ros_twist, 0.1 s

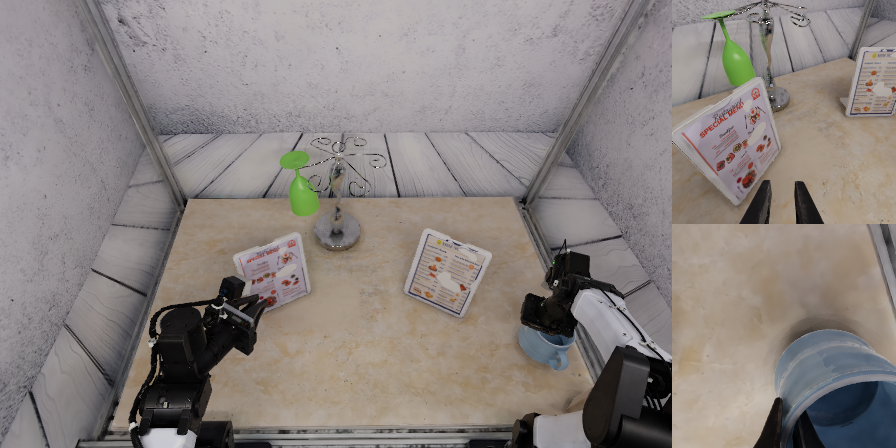R 265 -400 90, 24 -10 -96, -42 -91 -1, 8. L 239 223 241, 82 -48 -29, -50 -86 1, 16. Camera -131 73 903, 66 -1 -75, -1 -100 0

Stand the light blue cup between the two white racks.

right_twist: {linear: {x: 0.000, y: 0.001, z: 0.004}, angular: {x: -0.02, y: -0.02, z: 0.00}}
right_gripper: {position: 0.000}
left_twist: {linear: {x: 0.000, y: 0.000, z: 0.000}, angular: {x: 0.00, y: 0.00, z: 0.00}}
left_gripper: {position: 0.015}
